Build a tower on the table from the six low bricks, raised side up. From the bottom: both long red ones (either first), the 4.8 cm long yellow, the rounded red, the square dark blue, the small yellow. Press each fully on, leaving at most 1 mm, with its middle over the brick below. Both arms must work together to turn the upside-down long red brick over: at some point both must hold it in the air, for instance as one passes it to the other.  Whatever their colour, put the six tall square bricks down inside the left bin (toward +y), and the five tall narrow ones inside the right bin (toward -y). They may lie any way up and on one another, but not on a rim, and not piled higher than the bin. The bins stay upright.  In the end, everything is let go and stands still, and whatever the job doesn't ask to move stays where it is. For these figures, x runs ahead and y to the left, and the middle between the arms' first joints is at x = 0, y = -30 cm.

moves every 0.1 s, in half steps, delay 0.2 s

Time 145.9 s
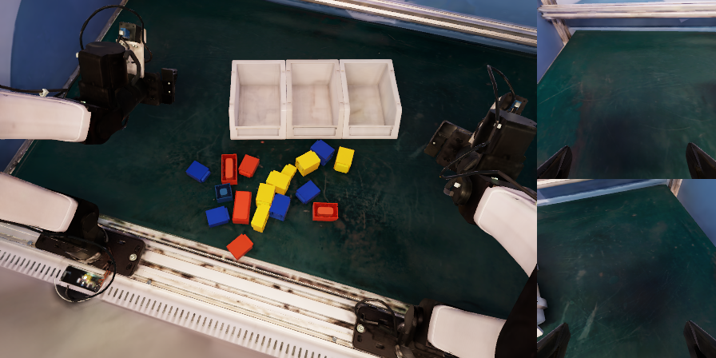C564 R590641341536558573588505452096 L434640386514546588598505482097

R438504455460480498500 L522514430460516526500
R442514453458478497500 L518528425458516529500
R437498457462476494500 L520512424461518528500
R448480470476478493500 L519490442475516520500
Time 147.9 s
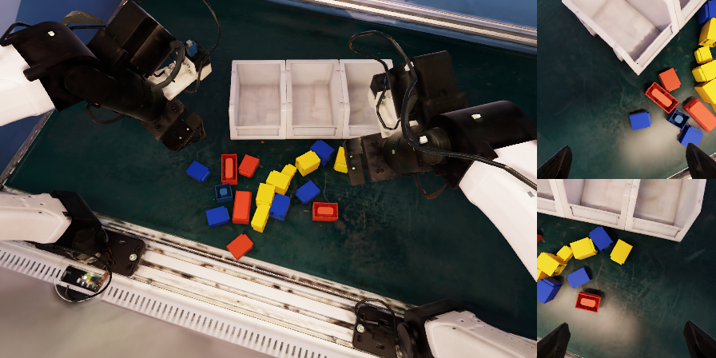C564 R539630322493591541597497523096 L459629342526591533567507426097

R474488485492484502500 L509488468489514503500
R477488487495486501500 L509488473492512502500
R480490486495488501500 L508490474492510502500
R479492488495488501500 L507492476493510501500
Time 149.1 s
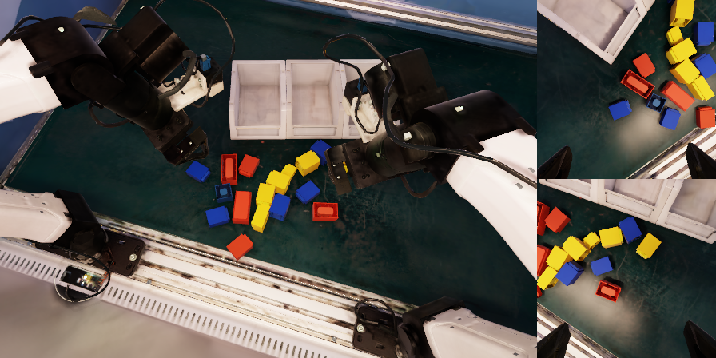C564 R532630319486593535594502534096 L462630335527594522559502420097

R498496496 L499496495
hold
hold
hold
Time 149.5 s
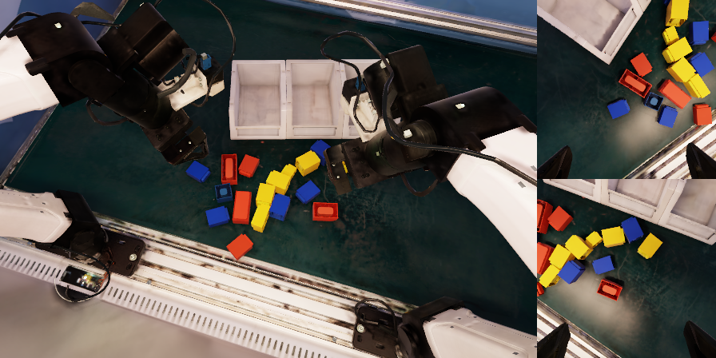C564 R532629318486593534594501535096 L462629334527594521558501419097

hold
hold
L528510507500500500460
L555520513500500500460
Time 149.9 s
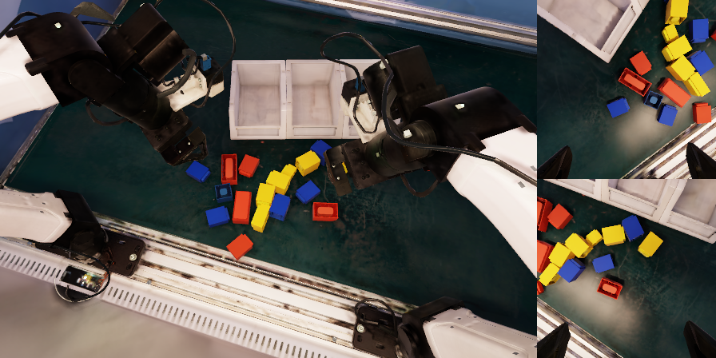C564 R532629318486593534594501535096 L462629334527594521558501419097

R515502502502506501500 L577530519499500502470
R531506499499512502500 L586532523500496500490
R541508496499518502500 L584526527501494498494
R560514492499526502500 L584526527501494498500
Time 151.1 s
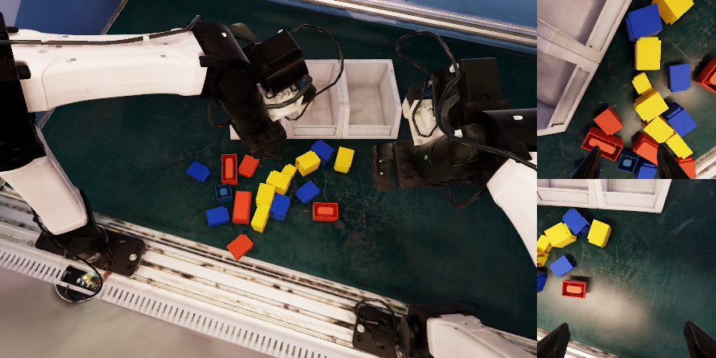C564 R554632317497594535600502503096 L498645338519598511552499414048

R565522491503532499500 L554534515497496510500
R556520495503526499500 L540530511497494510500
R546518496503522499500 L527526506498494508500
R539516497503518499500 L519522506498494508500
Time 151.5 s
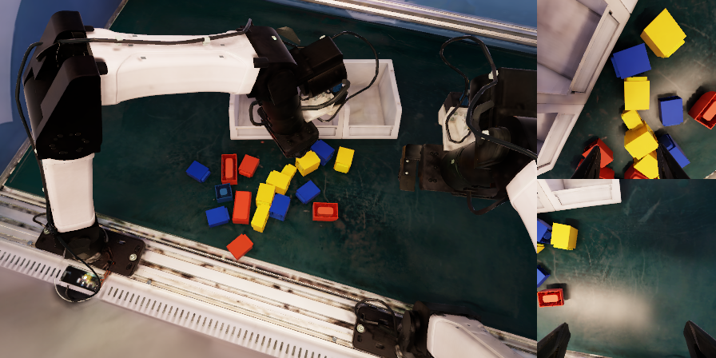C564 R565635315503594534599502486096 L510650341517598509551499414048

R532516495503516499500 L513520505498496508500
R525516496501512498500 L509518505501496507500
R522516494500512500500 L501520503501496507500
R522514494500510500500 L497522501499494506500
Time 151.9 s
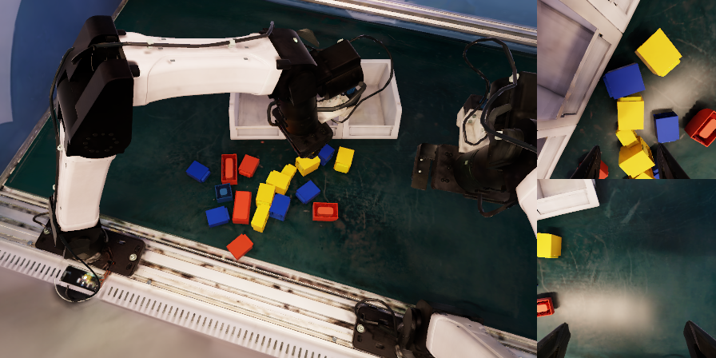C564 R570635315506594535598502479096 L515652342516598508551499414048

R523516492500512500500 L496524502499494506500
R522518494500510500500 L497526505500494504500
R519518495500510500500 L497524505500494504500
R515516495500508500500 L499518506501494503500
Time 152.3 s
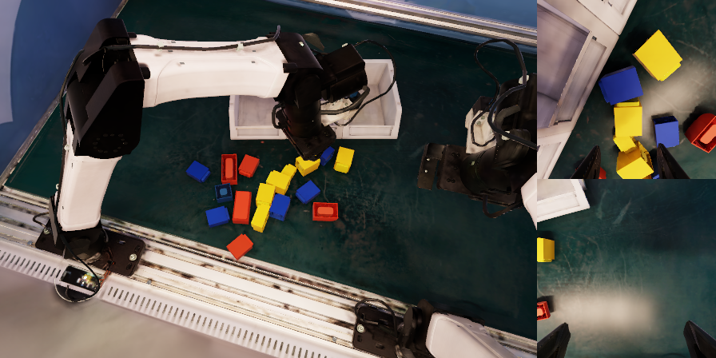C564 R572636314507594535597502475096 L516654341515599508550499414048

R509516496 L497516505501496503500
R507516495 L497512505
R507516495 L497512505
R507514495 L495512504
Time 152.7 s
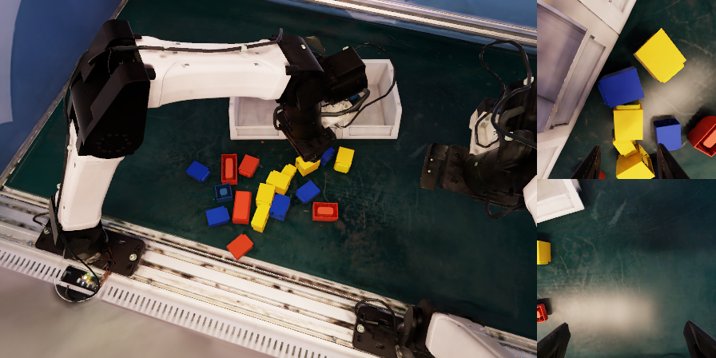C564 R573636314508594535596502473096 L516655341515599508550499414048

R506510497 L495512504501496503500
R504504500 L495510504
L494510503
L494506503
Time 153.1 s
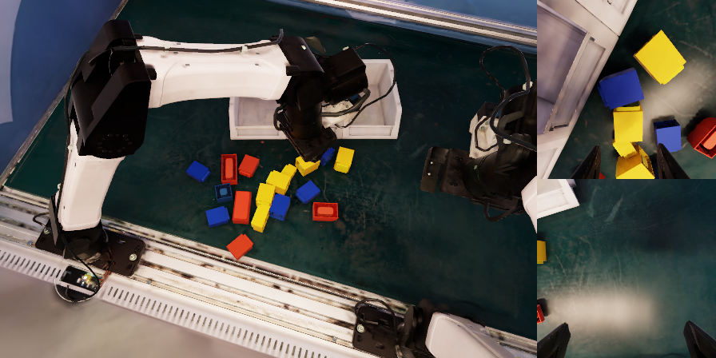C564 R574638313508594534596502472096 L516656342515599508551499414048

L495504501
L495504501
L496504500
L496504500
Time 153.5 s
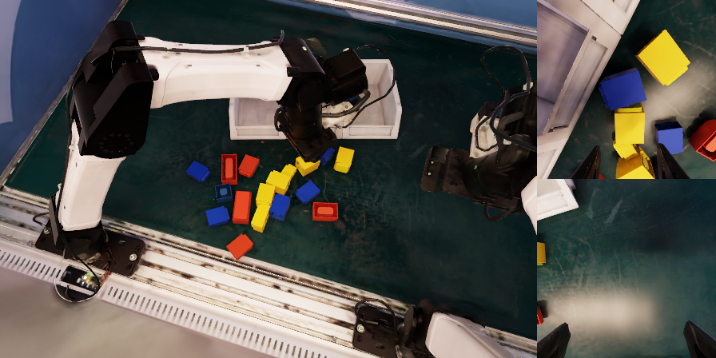C564 R574638314508594534596502472096 L516656342514599508552500414048

L496504500
L497504498
L497502498
hold
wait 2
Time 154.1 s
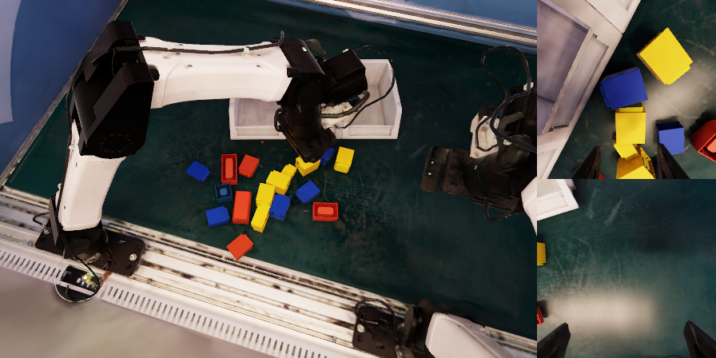C564 R574638314508594535596502472096 L516656342514599508552500415048

L505520499503500499500
L510542499504500498500
L510562499
L511570497
L511556497
L510540499502502497500
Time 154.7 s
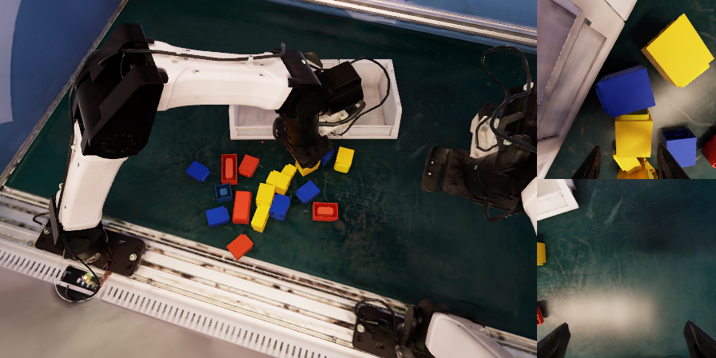C564 R574638314508594535596502472096 L514665341512599508552501415048

L515518502
L515506502
L512500500502500497460
L508498498501502498460
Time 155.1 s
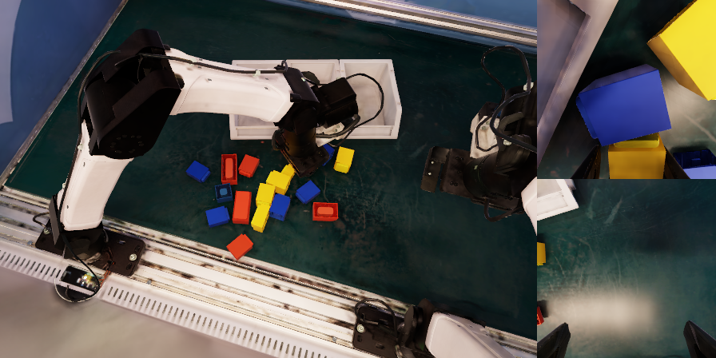C564 R574638314508594535596502472096 L515671341512599509552501415048

L504500498500502500469
L504500498500502500469
L500486496499502502469
L499470495
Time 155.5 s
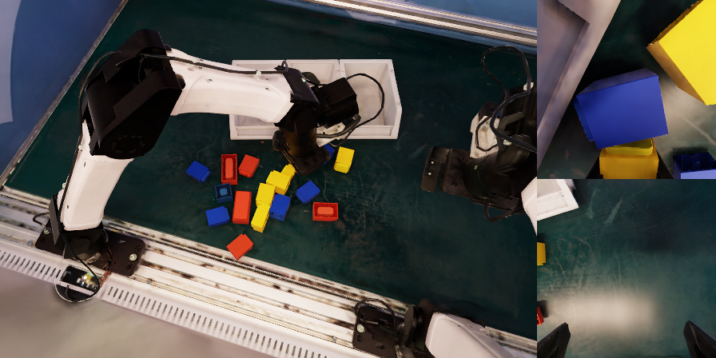C564 R574638314508594535596502472096 L515671341512599509552501415032

L499440495
L504410498
L510400499
R481504496497502501460 L508386498
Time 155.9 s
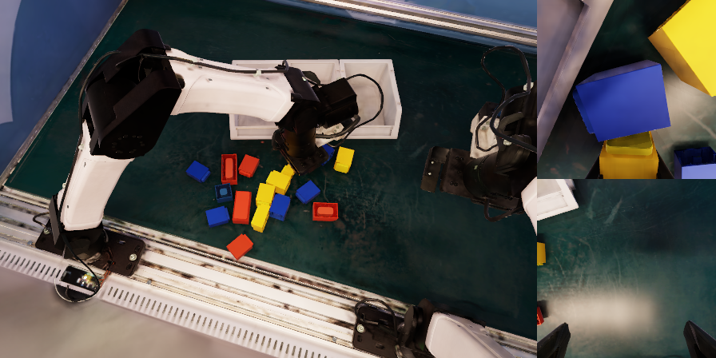C564 R574638314508594535596502472096 L514669341509599507552502415032

R464508491496506502460 L502376497
R451512486494508503477 L500366496
R461508487494508503500 L500386496
R453510485494512503500 L489392503502496497490
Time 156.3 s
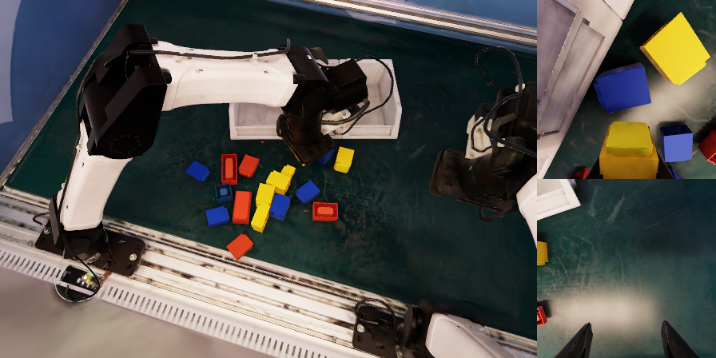C564 R570639313507594534596503471056 L516657341510599508552501415032

R440514484493516505500 L479396509501490498490
R421518480490518506500 L476390518501484498490
R420520480490522506500 L472412533499476497490
R422520479490526506500 L463442548499468497490
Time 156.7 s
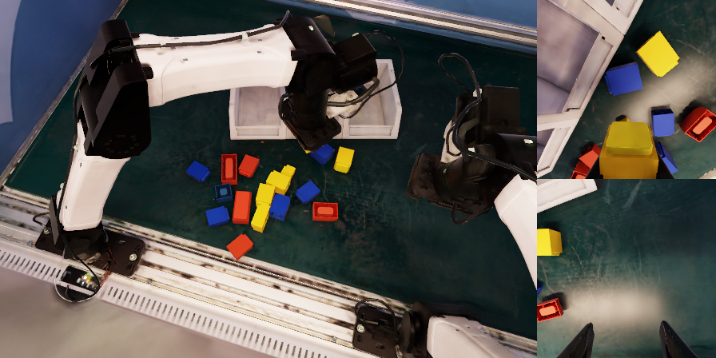C564 R560640311505595531595505468055 L516645342510599508554501416032

R424524480488528505500 L456470553497464501490
R424524480489530503500 L458480554500462500490
R423522481489530503500 L465482554501464498490
R422518483491530504500 L469484554502464497490
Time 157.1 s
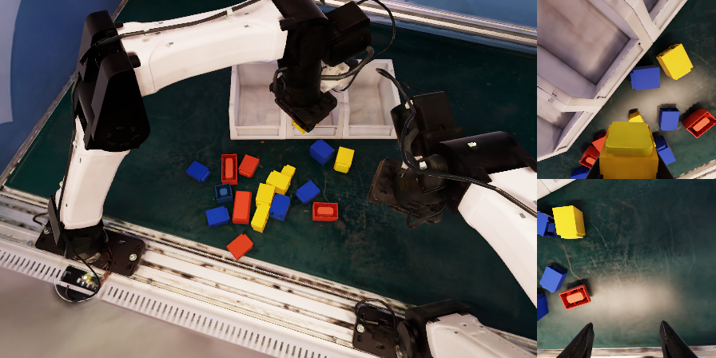C564 R545643308503597525592507461055 L511641350508599509567501426032

R452508491495524501500 L478484538502474497490
R449504496497524501500 L479486541502472497490
R436500498499522502500 L477490544502470497490
R418504495496520502500 L474492554502466497490
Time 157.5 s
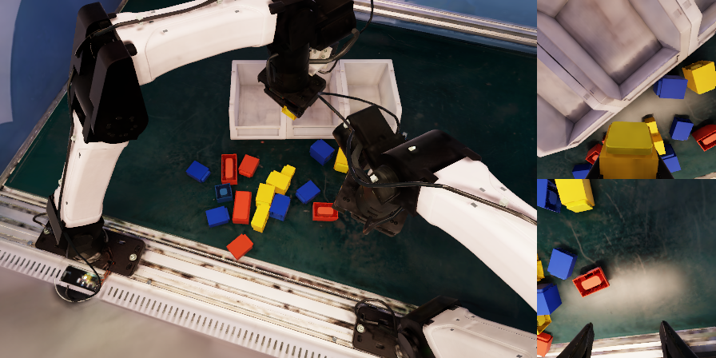C564 R535647305503598519587507451055 L507641357507599510577501436032

R441502499497518501500 L479492545502472497490
R441500499498520503500 L480496546501472498490
R432502498498520503500 L482496547501470498490
R413506494495520504500 L478496554502466497490
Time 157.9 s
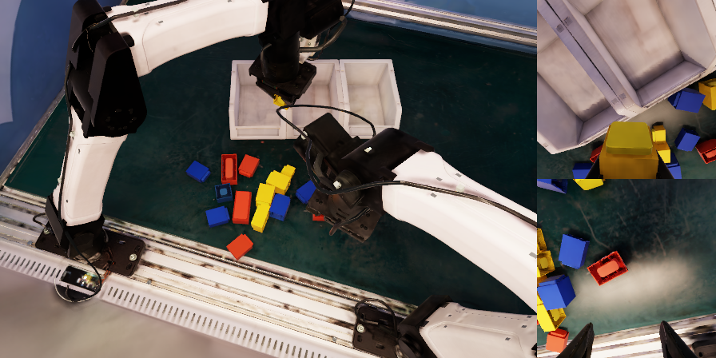C564 R525649303504599516583506445055 L503641363505599511586501448032

R405510492493522505500 L468496560504462498490
R405510489492522507500 L467494562504462498490
R404510487492522507500 L468496560504462498490
R405512485492522507500 L473496560504462498490
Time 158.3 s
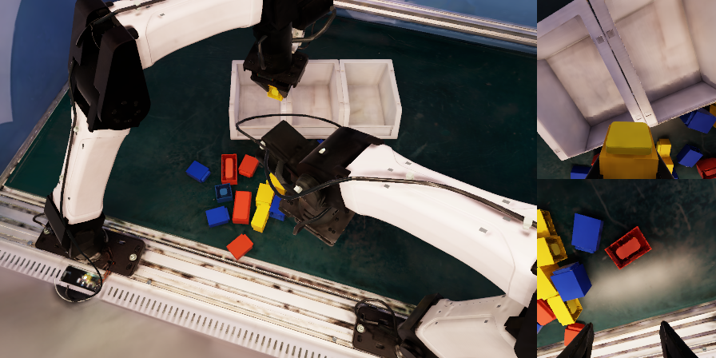C564 R511651302504599512579504439055 L499643371504599512593501464032

R403514484490522506500 L472496558504462498490
R408514484491522504500 L473494556504464498490
R434508487494516503500 L480490539503474499490
R443506486494514503500 L482490531503480499490
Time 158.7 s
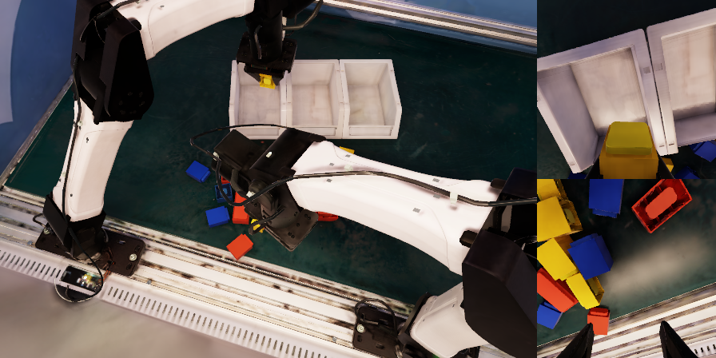C564 R497654300502600507573503431055 L495645379502599513598500481032

R450506487495512501500 L484488523503484499490
R448508486493510501500 L484490523503484499490
R453510485493508501500 L483490525503484499490
R462508485494506499500 L484490523503486499490
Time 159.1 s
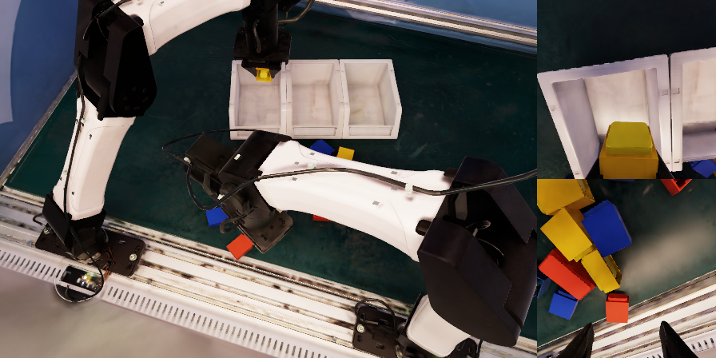C564 R488655299500600506568504426055 L493645383501599514599500490032

R467506488494504499500 L486490520502488501490
R475508491495502497500 L490488517502490501490
R484514488495502497500 L490488517503492499490
R488518489496500495500 L487488515502492501490
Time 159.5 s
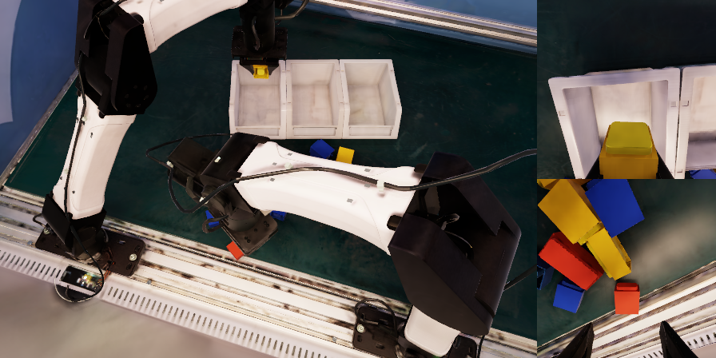C564 R484656299499600504565504424055 L492646385501599514600500495032

R486520488 L487488515502490501490
R488520489 L487488515502492501490
R490516490 L490490513503494499490
R492510491 L491488508
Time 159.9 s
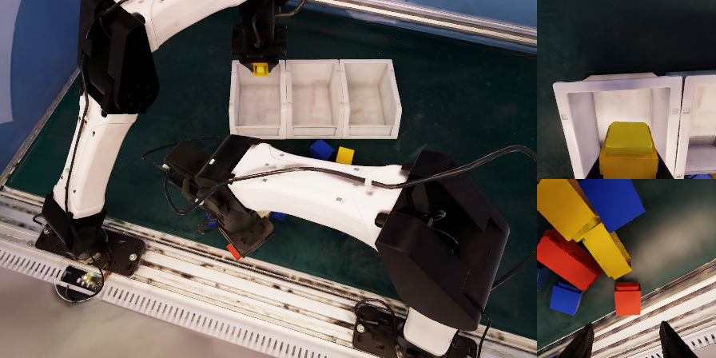C564 R483658298500600503564502423055 L492646387500599515600500498032

R494508490 L491488508
R496508491496498495500 L492488507
R497508489496498495500 L490488506
R496508491496498495500 L492488507
R495504493 L495490504
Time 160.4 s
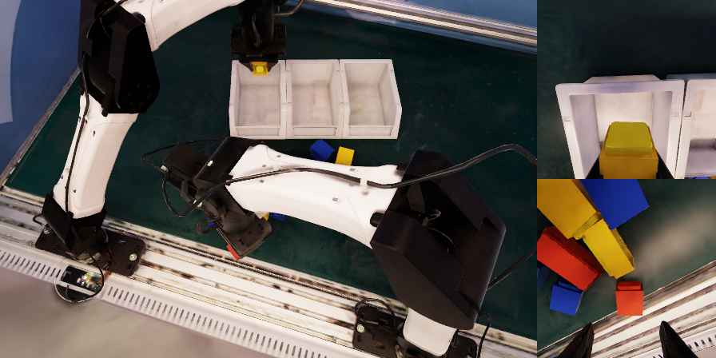C564 R482659298500600502563502423055 L491646387500599515600500499032

R496500495 L499490502
L500490500
R504498498 L502490501
R504500498 L502490501
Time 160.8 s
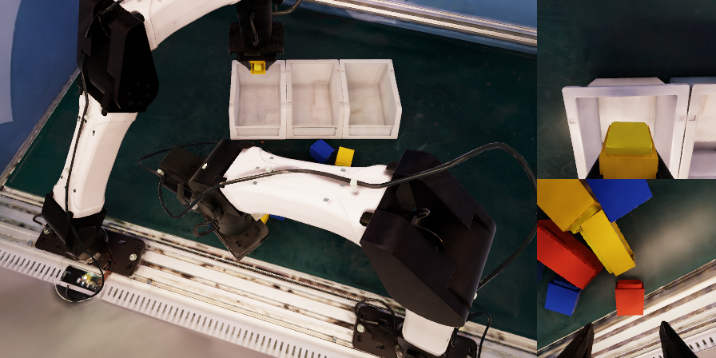C564 R481659297500600502564502423055 L490646388499599515600501500032

R504502498 L502490501
L501494498
L501496498
hold
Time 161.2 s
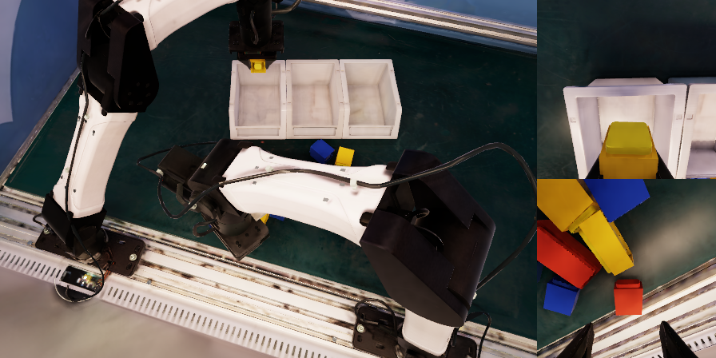C564 R481659297501600501564501423055 L490645388500599515600500500032

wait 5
R495520497502498504500
R487540495504496505500
R490560494502496504500
R492570498
R496560502
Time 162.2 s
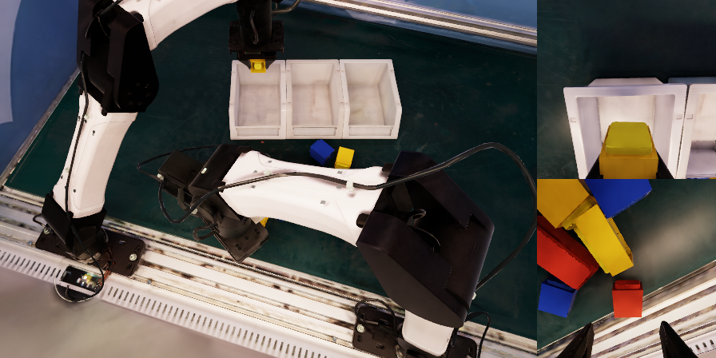C564 R481663295501600502565501424055 L490645388500599515600500500031

R498546503501500503500
R497526505
R495514504
R501508503
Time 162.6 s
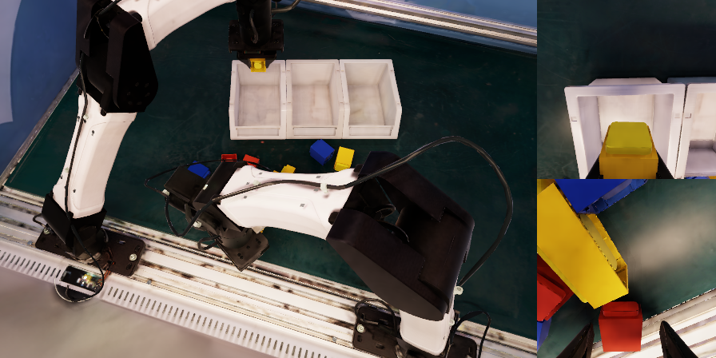C564 R481671295501600501565500424055 L490644388500599516600500500031

R502508501
R503508502
R503508502
R503506502502500501460
